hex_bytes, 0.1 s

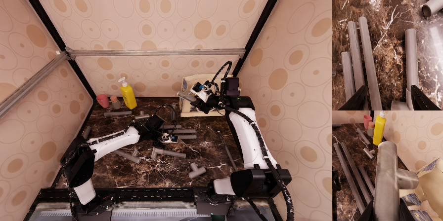R 148 458 446, -63 53 57, 51 -27 82, 32. L 10 686 329, 56 82 14, -18 28 -94, 63. Camera 795, 0 77 64, 100 -1 0

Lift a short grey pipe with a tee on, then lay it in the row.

7D78AA7B778D83E83FFFF87184586E78B75C7DB525
